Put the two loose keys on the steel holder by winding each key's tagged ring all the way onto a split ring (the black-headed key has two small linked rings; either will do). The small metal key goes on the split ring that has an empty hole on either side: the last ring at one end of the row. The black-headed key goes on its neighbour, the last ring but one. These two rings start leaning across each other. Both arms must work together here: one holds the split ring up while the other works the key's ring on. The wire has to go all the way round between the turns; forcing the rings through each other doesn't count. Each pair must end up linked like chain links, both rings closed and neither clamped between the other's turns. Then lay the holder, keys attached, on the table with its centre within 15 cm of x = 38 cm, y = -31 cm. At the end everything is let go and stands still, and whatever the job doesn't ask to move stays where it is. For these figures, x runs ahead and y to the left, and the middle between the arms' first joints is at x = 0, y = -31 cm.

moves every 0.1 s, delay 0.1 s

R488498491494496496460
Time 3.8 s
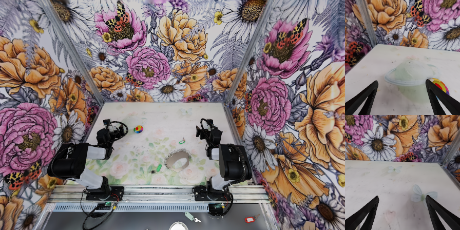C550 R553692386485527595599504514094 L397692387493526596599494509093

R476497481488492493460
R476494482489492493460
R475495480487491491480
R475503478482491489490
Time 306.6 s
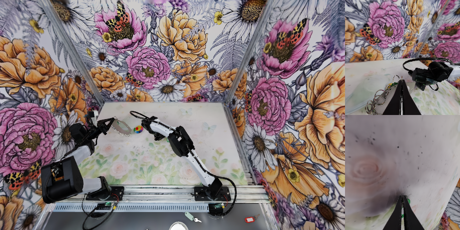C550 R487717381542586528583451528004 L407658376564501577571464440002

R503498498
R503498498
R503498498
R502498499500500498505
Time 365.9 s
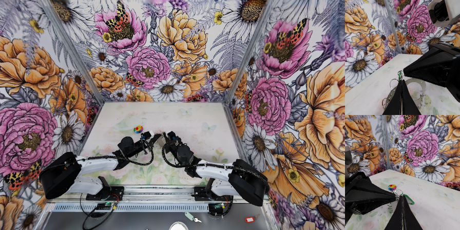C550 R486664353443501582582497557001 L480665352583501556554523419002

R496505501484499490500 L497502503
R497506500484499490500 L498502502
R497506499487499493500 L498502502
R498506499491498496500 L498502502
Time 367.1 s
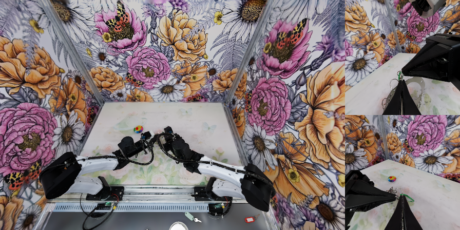C550 R485664353446521581583497556001 L480666352583503556554522419002

R498502499 L499498502
R498502499 L499498502
R498502499 L499498502
R498502499 L499498501
R498502499 L499498501
R498502498501498502500 L499498501
R499502498503498504500 L499498502
R499502497506498506500 L499498501
R499502497508498506500 L499499502
R499502497509498506500 L498499502
R499502497509498506500 L498499502
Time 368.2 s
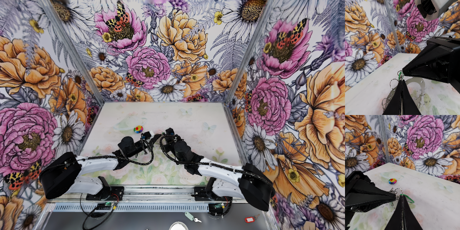C550 R486664353444513582583499556001 L480666352583503555553522418002

R499502497507499504500 L498499502
R498502498504499502500 L498499503
R498502498 L498498503
R498502498 L498499503
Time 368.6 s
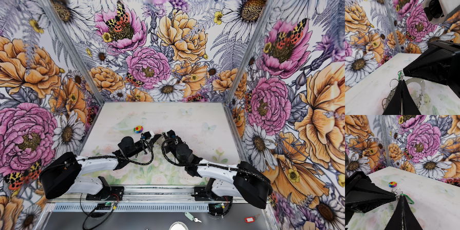C550 R486664353443506582582499557001 L480666352583503555553522418002

R498502498 L498499502
R498503498 L498499502
R498503498 L498499502
R498503498 L498499502
R498503498 L498499502
R498503498 L498500502
R498503498 L498500502
R498503498 L498500502
R498503498 L498500502
R498503498499499498500 L498500502503498502499
R498503498496499496500 L498500502505498504499
R498503499494499494500 L498500502508498506499
R498503499492499493500 L498500502510498508499
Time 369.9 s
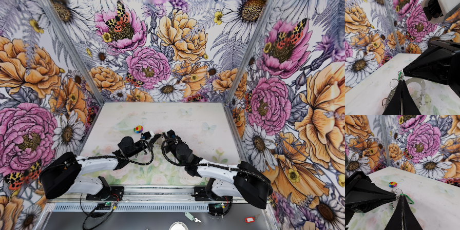C550 R486664353443507582582499557001 L480666352583502555553524419002

R498503498492499494500 L498500502511498509499
R498503498491499494500 L498500502511498509499
R498504499491499494500 L498500502512498509499
R498504499490499494500 L498500502512498509499
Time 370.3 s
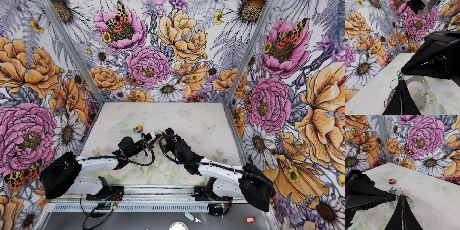C550 R486664353444516582582497557001 L480666352583502555551535421002

R498504498492499496500 L498500502509498507499
R499504498494499498500 L498500502506498505499
R499504497496498499500 L499500502504498503499
R499504498497498499500 L499500502502498502499
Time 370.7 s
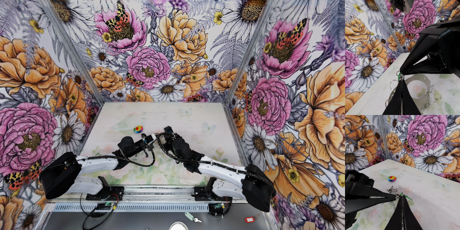C550 R486664353446522581583497556001 L480666352583502555549543424002

R499504498497498499500 L499500502502498502499
R499504498497498499500 L499500502
R499504498497498499500 L499500502
R499504498497498499500 L499500502
